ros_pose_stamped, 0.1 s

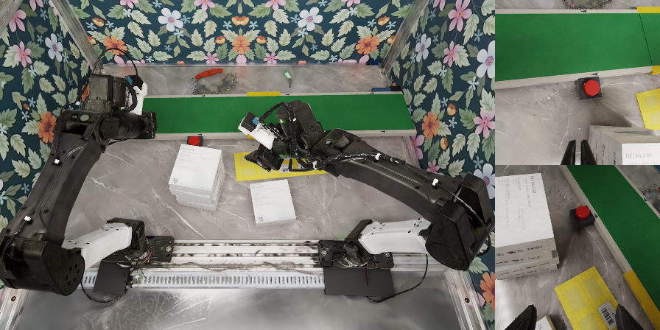R 231 -19 188, 36 68 -64, 91 -39 9, 60. L 276 253 219, 58 -20 -79, -10 -98 17, 5. Camera -180 -17 838, 48 2 -88, 3 -100 -1
right_pose: {position: {x: 0.2307, y: -0.0193, z: 0.1884}, orientation: {x: -0.746, y: -0.515, z: -0.375, w: 0.196}}
right_gripper: {position: 0.0602}
left_pose: {position: {x: 0.2756, y: 0.2527, z: 0.2187}, orientation: {x: 0.945, y: -0.023, z: 0.311, w: 0.098}}
left_gripper: {position: 0.0047}

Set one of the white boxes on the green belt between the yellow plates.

right_pose: {position: {x: 0.1880, y: 0.0335, z: 0.1965}, orientation: {x: -0.697, y: -0.610, z: -0.303, w: 0.223}}
right_gripper: {position: 0.0579}
left_pose: {position: {x: 0.2308, y: 0.2239, z: 0.2083}, orientation: {x: 0.965, y: -0.033, z: 0.221, w: 0.140}}
left_gripper: {position: 0.0000}
